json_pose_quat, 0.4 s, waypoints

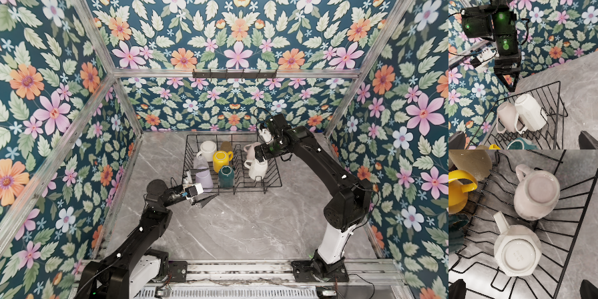R 417 -124 214, 43 17 -89, 37 -93 0, 95. L 242 111 266, 35 -94 4, -78 -32 -54, 95. Camera -122 65 899, 63 -1 -77, 0 -100 0
{"right": {"position": [0.417, -0.124, 0.214], "rotation": [0.042, -0.954, -0.185, -0.232], "gripper": 0.095}, "left": {"position": [0.242, 0.111, 0.266], "rotation": [0.225, 0.434, -0.539, 0.686], "gripper": 0.095}}

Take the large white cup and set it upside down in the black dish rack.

{"right": {"position": [0.400, -0.149, 0.222], "rotation": [0.037, -0.960, -0.168, -0.220]}, "left": {"position": [0.241, 0.111, 0.266], "rotation": [0.225, 0.433, -0.539, 0.686]}}
